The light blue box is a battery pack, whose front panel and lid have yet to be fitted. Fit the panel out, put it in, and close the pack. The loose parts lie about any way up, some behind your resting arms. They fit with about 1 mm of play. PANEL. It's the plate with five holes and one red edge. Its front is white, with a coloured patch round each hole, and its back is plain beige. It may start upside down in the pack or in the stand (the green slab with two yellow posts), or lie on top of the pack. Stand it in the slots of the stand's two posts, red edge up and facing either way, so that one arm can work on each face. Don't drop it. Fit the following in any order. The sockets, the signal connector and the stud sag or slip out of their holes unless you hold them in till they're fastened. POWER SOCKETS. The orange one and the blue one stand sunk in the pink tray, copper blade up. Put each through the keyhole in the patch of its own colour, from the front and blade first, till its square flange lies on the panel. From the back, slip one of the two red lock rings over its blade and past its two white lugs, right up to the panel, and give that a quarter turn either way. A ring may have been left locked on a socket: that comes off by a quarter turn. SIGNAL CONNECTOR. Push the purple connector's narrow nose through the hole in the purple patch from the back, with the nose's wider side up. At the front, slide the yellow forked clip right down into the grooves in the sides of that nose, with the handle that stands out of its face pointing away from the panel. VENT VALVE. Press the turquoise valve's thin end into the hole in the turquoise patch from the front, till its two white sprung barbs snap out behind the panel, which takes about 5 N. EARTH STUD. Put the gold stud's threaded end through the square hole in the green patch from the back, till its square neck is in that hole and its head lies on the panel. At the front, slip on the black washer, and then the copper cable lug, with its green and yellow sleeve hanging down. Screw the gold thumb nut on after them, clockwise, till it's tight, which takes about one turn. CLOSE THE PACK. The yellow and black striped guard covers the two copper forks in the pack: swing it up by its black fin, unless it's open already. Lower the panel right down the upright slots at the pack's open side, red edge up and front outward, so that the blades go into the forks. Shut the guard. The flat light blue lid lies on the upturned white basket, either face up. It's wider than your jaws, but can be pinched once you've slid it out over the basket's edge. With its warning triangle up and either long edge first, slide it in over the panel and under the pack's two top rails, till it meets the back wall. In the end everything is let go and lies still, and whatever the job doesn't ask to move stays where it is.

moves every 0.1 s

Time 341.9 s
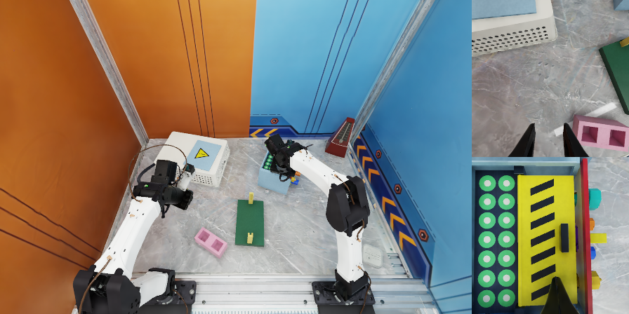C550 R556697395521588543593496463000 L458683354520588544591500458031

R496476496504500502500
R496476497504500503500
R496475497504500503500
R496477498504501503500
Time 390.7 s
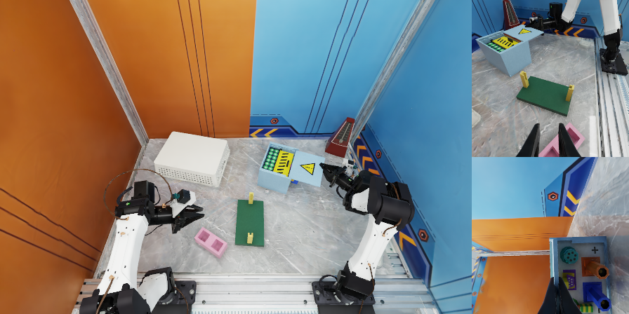C550 R598695402438501579502600500004 L475669331589538524527499404021

R498498502
R498498501
R498498501
R498498501
R498498501
R498498501
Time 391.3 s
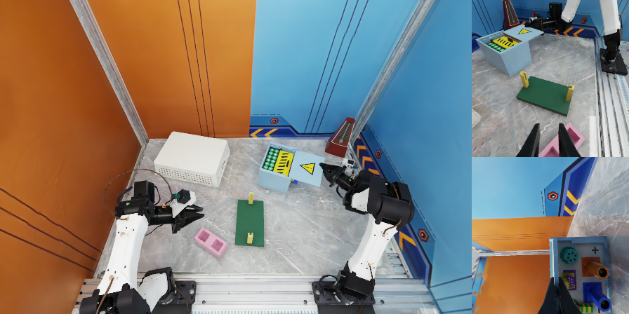C550 R598695402438501578502600500004 L475669331589538524527499404021

R499498501
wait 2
R498499501
R497500501
R495501502
R493501502
R491500503
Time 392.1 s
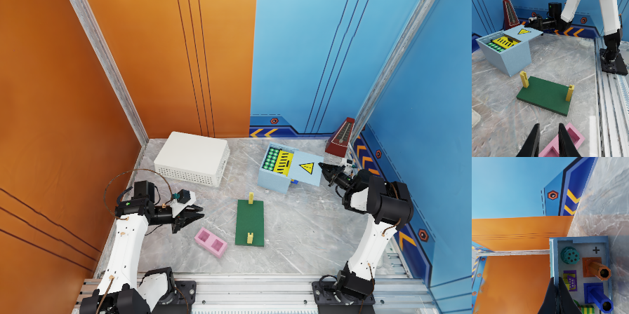C550 R597695402438502578502600500004 L475669331589538524527499404021

R491500503501500501496
R489500504
R487500505
R489501504
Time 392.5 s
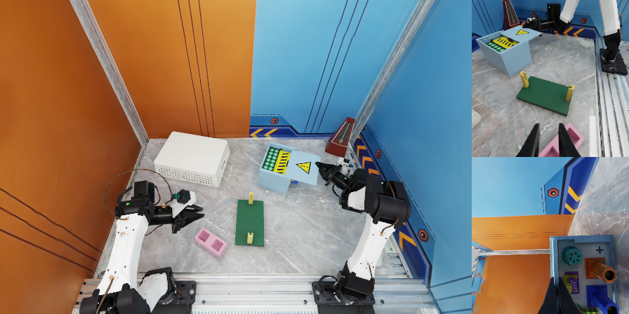C550 R593695403437501578502600500004 L475669331589538524527499404021

R493501504
R494501503501501502496
R493501504
R495502502
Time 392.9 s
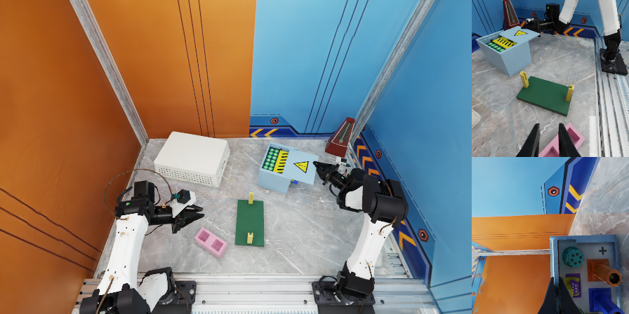C550 R591695404437501578501600500004 L475669331589538524527499404021

R497502501
hold
hold
hold
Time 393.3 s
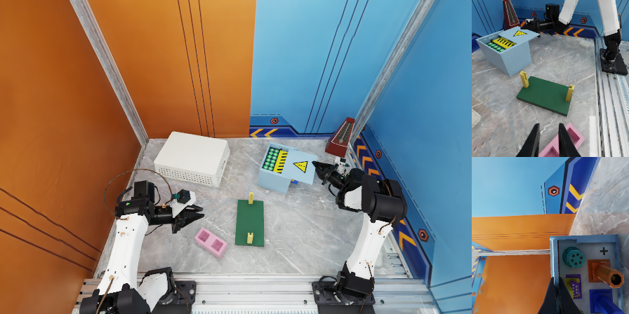C550 R590695405437500578501600500004 L475669331589538524527499404021

hold
hold
hold
hold
